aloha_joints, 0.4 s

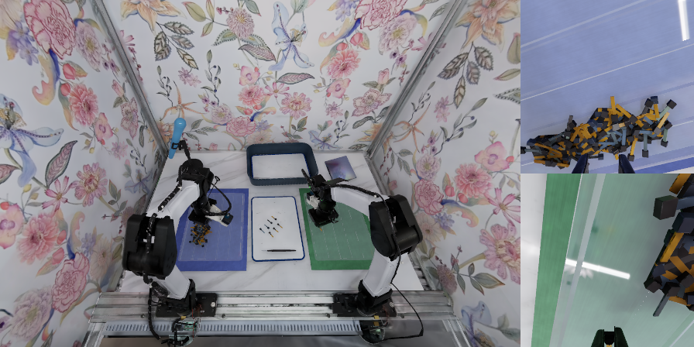R joints 21 106 69 -57 0 2, 292 -195 34, -5 -3 -100, 31 -95 1, 6. L joints -9 94 68 -65 0 101, 278 266 91, 0 0 -100, -94 33 0, 21. Camera -138 65 873, 64 -1 -76, 0 -100 1
[-0.154, 1.633, 1.189, -1.136, 0.008, 1.767, 0.22, 0.363, 1.844, 1.212, -0.996, 0.006, 0.038, 0.06]

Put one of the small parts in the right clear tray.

[-0.154, 1.633, 1.189, -1.136, 0.008, 1.767, 0.22, 0.356, 1.842, 1.168, -0.925, 0.005, 0.078, 0.02]
